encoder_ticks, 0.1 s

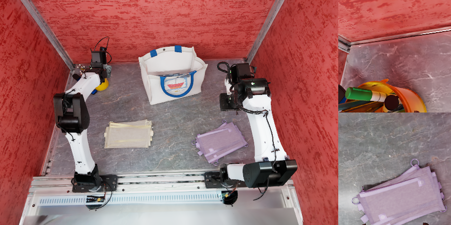R joints 2 77 85 -81 -1 2, 268 -295 251, 29 0 -96, 0 -100 0, 47. L joints -4 125 100 -16 -23 12, 593 330 143, 70 35 -62, 9 -91 -41, 34. Camera -115 -40 934, 47 -1 -88, -3 -100 -1
2073,2921,3011,1131,2041,2069,47,2002,3468,3181,1864,1786,2186,34

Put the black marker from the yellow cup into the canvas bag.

2073,2922,3011,1131,2041,2069,48,2013,3513,3213,1891,1795,2198,34
